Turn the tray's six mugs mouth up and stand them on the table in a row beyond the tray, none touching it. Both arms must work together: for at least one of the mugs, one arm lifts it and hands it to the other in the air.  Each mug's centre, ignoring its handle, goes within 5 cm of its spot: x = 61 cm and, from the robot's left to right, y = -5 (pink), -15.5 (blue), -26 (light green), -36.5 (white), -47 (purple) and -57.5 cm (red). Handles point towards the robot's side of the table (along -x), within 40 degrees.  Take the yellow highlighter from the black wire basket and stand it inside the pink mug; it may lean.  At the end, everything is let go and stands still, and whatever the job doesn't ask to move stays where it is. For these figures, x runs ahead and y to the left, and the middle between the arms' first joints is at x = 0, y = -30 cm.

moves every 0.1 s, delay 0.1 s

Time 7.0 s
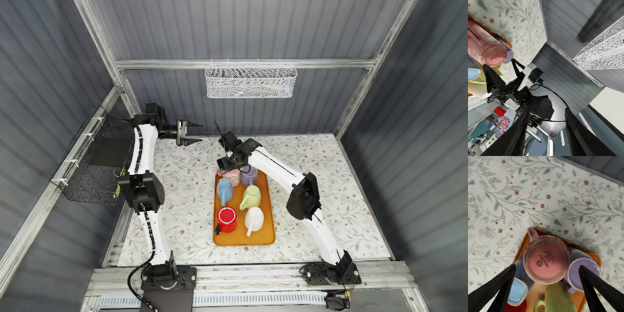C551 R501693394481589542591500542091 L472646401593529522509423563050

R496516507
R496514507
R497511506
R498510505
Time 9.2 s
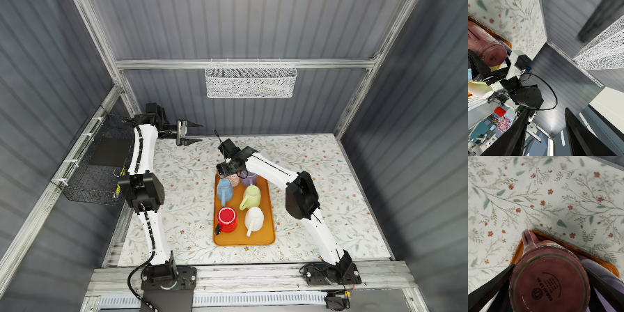C551 R499704396480588543591501542091 L472646401593529522509423563050

hold
R500499499500499500460 L499501501501499500500
R500499499500499500460 L499501501502499500500
R500499499500500500460 L499502500504498499500
R501499500500500500460 L499499497505497499500
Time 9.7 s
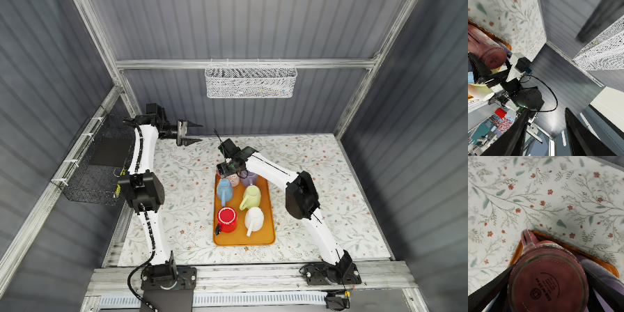C551 R499704396480588543591500542088 L471648402593529523509422563050

R501494499500499500460 L499493493509496498500
R501490498500497500490 L498486493514496498500
R502476495501492500490 L497486492516496498500
R504461492501488500490 L496489493516496497500
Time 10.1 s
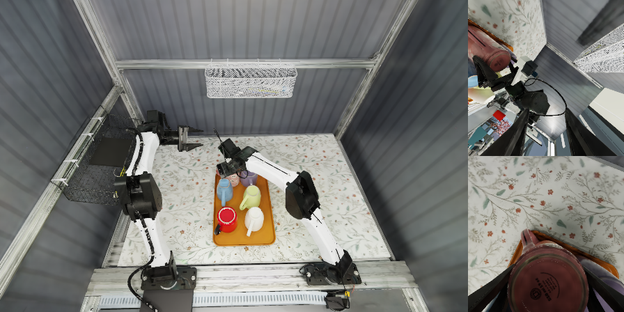C551 R499704396479588543590500543088 L472652400593527526506421561050

R504461491501489500490 L496490496513497497500
R506447488501488500490 L495490496512498497500
R506433487503486502490 L496489495512499497500
R506421487504484503490 L496491489512499497500
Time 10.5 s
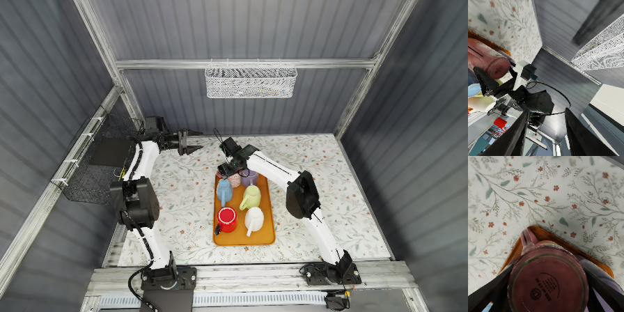C551 R500703394478590537585499553088 L471655399592524532503416555050

R504425492506488505490 L497488490510500497500
R505417493507488507490 L498488488511500497500
R504427496508492507490 L498486490510501497500
R505420495508490507490 L498492485510500497500
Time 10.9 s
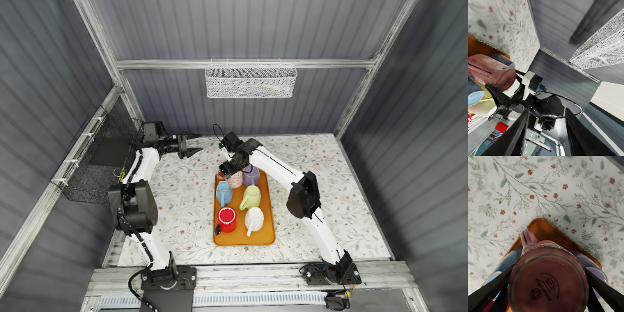C551 R501694391475592530577500564088 L471657397591521535501413550050

R504429497509493507490 L498488489509501497500
R503434498509494508490 L498488489508501497500
R503444498507494507490 L498490487510501497500
R505441496507492508490 L498496481512501497500
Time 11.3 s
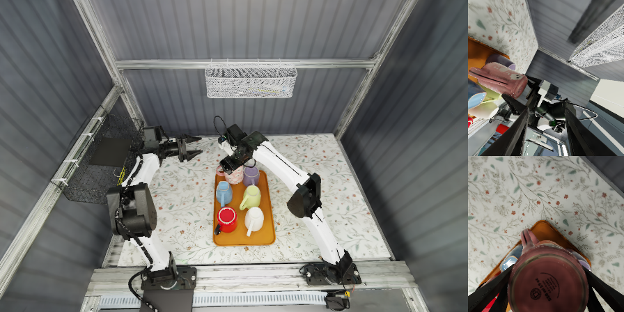C551 R502686389472591529572500569088 L470658396591518537499411546050

R499433504511492514490 L499499478513500497500
R495438509512492518490 L499497480515501497500
R493436514514492523490 L499493482517501497500
R489428520518492529490 L499491483518501497500
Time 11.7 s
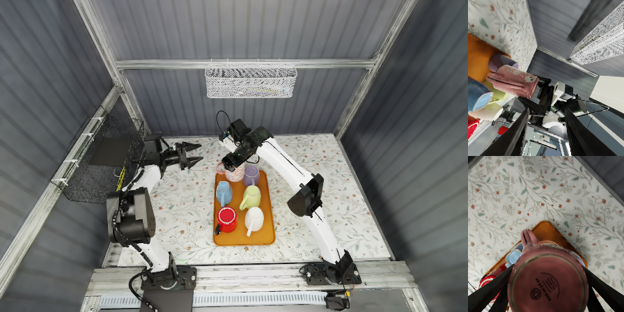C551 R503681390466590527567503574088 L470664391591514539496409542050

R488426517519494527490 L499487487515501498500
R486425514519495524490 L499483491513501499500
R485429510518496519490 L499480494511501500500
R485431513519494523490 L499486490511501499500
